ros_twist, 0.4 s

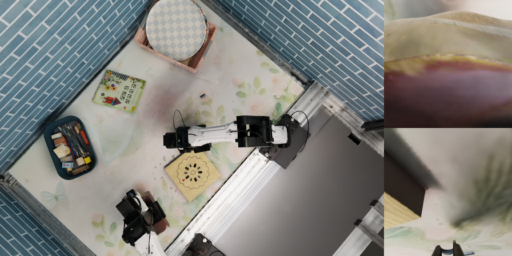R 239 -119 37, -24 -27 -93, 73 -68 1, 11. L 238 251 98, -2 1 -100, -34 -94 0, 74. Camera 239 -26 1283, 6 -7 -100, -80 -60 0

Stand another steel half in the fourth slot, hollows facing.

right_twist: {linear: {x: -0.001, y: 0.004, z: 0.023}, angular: {x: 0.26, y: 0.03, z: 0.11}}
right_gripper: {position: 0.009}
left_twist: {linear: {x: 0.000, y: 0.000, z: 0.000}, angular: {x: 0.00, y: 0.00, z: 0.00}}
left_gripper: {position: 0.034}
